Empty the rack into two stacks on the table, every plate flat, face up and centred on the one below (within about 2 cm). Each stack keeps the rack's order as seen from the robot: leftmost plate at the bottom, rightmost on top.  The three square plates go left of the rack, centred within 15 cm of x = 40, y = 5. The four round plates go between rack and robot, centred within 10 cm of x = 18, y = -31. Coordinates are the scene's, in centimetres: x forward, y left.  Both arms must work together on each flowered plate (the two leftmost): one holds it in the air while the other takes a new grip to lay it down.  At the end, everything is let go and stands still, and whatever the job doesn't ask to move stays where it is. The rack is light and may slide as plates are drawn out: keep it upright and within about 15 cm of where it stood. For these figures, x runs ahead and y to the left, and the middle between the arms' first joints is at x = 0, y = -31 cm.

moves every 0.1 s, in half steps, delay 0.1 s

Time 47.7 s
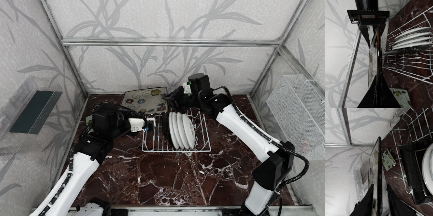C550 R503643379425547546544588481007 L481642359556535575515585449007

R487504512499502502494 L500492502
R488504511499502502494 L500492502
R490502509499502502495 L502492501
R493502506 L506492499
R495500505 L506492499503502495540
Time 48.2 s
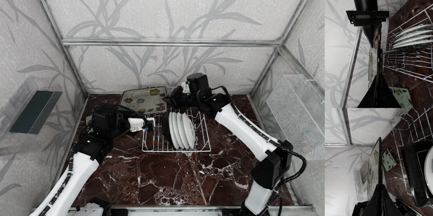C550 R501644380425548546544588481006 L480642359554535576514586450007

R497500505 L508492498503502495540
R499494502 L505502497498502499534
R501474496509496504495 L501532498486500503507
R500466492513494503495 L498534499486498503500
R498466492514492505495 L498538499485498504500
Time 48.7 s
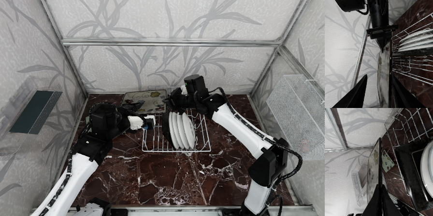C550 R501649382428551546544586474006 L482636360557527577516589457052

R498466492512492505495 L498536499486498503500
R498466492512494505495 L496534499487498505500
R498466492510494506495 L487528491489498505500
R499468494508496506495 L481522482489496505500
R500468494506496507495 L463512462491498504500
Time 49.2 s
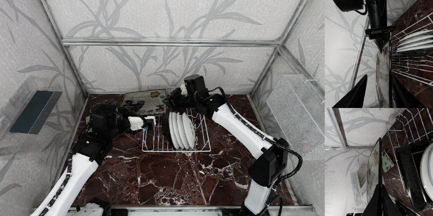C550 R501648382427551546547586478006 L482637359558529576516588455052

R503470495504498509495 L450504441493500504500
R509474496502494510495 L436506428495506505491
R517478496501490510495 L440528420494516510491
R516478498501488510495 L456552435487520512494
R531482500501480512495 L474570432487528514500
